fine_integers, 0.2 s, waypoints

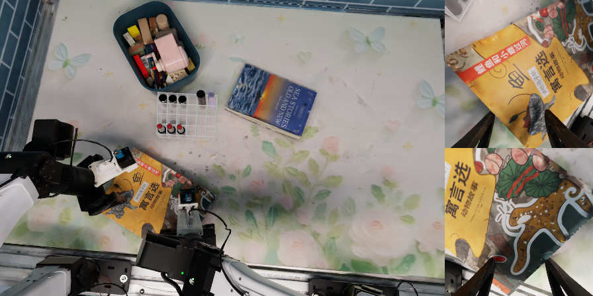R 113 86 36, 24 25 -94, 18 -96 -21, 66. L 200 255 53, 1 -40 -92, -82 -52 22, 66. Camera 152 5 750, 23 2 -97, 9 -100 0
11254,8585,3645,-28719,-2279,-3864,6614,20009,25493,5276,24500,-12844,2785,6620

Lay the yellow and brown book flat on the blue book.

12677,9438,8127,-26808,-4215,-4347,6578,17663,19087,6568,24265,-9444,3533,6561
